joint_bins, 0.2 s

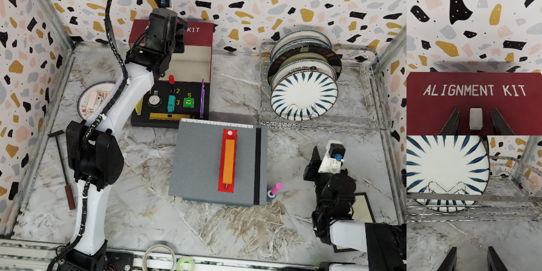R joints 3 88 10 63 8 -1, 351 -309 92, 97 -9 -24, -8 -100 5, 34. L joints -17 133 126 -24 -16 -10, 636 166 235, 89 3 -46, 4 -100 1, 35. Camera -7 22 887, 43 2 -90, 8 -100 1

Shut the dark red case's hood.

128 128 128 128 128 128 95 128 134 136 126 127 128 96
